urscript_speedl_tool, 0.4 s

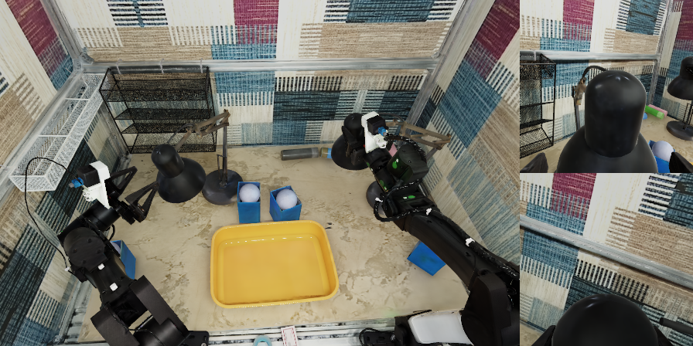R 250 503 593, -34 -17 92, 92 -27 29, 59. L -265 518 427, 61 -14 78, 78 -10 -62, 80. Camera 886, 0 76 65, 100 0 0

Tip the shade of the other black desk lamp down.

speedl(in_tool([-0.007, -0.003, 0.000, 0.01, -0.02, 0.41]), a=5) # right
rq_move(133) # right
speedl(in_tool([0.000, 0.000, 0.000, 0.00, 0.00, 0.00]), a=5) # left
rq_move(33) # left
